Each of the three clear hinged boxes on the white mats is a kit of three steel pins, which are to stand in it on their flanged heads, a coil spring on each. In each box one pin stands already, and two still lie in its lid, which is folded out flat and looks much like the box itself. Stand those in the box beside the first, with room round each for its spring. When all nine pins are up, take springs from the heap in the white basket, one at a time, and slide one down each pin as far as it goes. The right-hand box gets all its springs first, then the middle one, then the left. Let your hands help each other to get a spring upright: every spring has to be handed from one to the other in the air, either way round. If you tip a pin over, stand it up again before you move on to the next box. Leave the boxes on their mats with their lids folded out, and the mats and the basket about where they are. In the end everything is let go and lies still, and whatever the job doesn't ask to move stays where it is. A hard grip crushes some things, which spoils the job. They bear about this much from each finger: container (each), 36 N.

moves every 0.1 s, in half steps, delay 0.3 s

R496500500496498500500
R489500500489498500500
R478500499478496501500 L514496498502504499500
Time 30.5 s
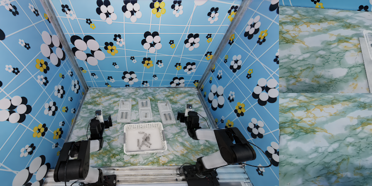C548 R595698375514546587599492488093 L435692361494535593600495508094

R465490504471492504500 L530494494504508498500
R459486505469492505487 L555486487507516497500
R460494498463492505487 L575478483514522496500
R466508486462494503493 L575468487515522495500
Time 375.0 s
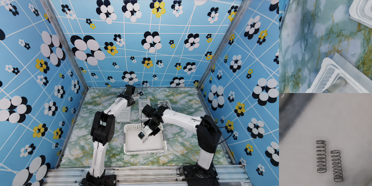C548 R517699330475596488433492574027 L484691405500577563543557430015

R519534503500498480500 L505514507
R520528502500500485500 L504514505
R519524503501500487500 L506512504
R517522504501500487500 L506512504
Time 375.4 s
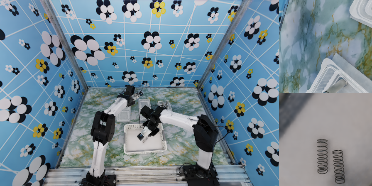C548 R517701330479597488432494573027 L484691405500577563543557430015

R517522504501500487500 L505512502
R515520500500500489500 L503510501
R511514500499500494500 L502508499
R506506499 L499506498
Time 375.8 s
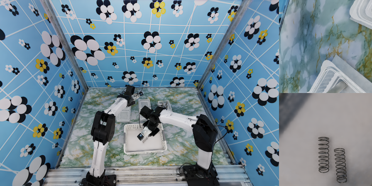C548 R518702330481598489432495573027 L485692406501577564543557430015

R504504498 L499506498
R504504498 L498504496
R503504497 L498504496
R503504497 L498504496
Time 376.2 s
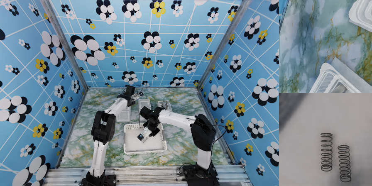C548 R519704330484598489432497573027 L485692406502577564543557430015

R503504497 L498504496
R503504497
R503504497
hold
hold
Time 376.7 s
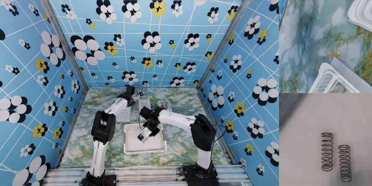C548 R519704330485598489432498573027 L485693406502577563543557430015

hold
hold
L494498502501498502490
L490498502
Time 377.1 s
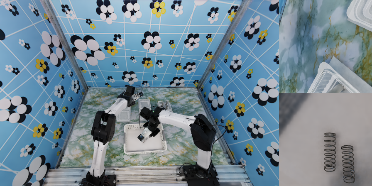C548 R520704330485598489432498573027 L485693406502577563543557430015

L486498504501496502490
L483498505
L485498505501490497490
L487498506500486491490
L490498507502478484490
L492498506501472478490
L492498508501466471490
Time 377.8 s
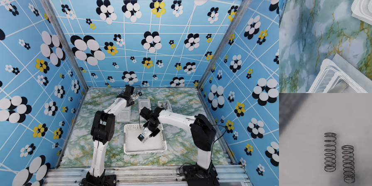C548 R520704330485598489432498573027 L483693406501577563545556431015

L492498508501460467490
L493496509502458464490
L493496509503456462490
L493498509502454460490
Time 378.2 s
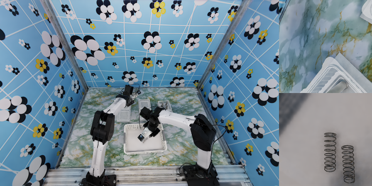C548 R520704330485598489432498573027 L481693407501577564557552437015

L493498509502454460490
L492500508501454458490
L492504508500454459490
L492504508500454459490
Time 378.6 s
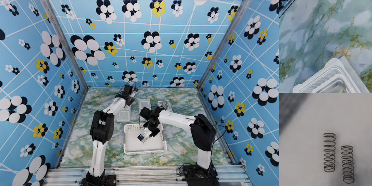C548 R520704330485598489432498573027 L479693407500577564579540453015

L492506506498454460490
L493510505498454460490
L491510504498454460490
L491512504497456462490
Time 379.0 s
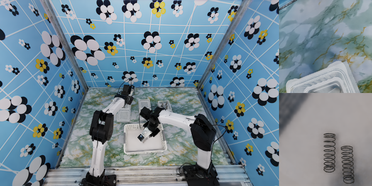C548 R520704330485598488432498573027 L477693408500576565591526469015

L489512505497458462490
L493516503497468473490
L497520503497480484490
L502518504499488492490
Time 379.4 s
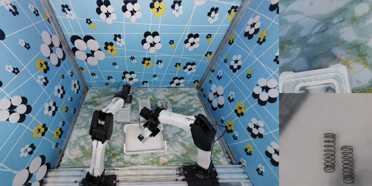C548 R520704330485598488432498573027 L475694408501577564599507491015

L503520503498494494490
L503520501
L503520503497496499490
L502520504
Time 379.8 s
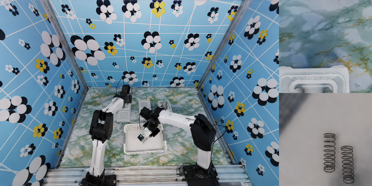C548 R520704330485598488432498573027 L475697408501578563600500499015

L502522504
L502516504
L502514506499498498490
L502518504
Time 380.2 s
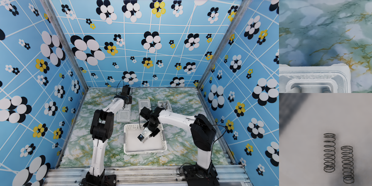C548 R520704330485598488432498573027 L475700408500579561600500499015

L502522504
L502514504
L500506504
L499504503
